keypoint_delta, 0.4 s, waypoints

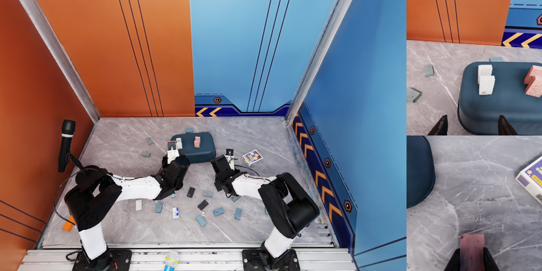R 108 827 484, 10 72 69, 99 -1 -13, 23. L -132 746 524, -12 31 94, 99 0 13, 51. Camera 872, 0 76 65, 100 1 0

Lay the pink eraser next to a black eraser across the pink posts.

R446440527512499500493500502 L458495433501533488492536481
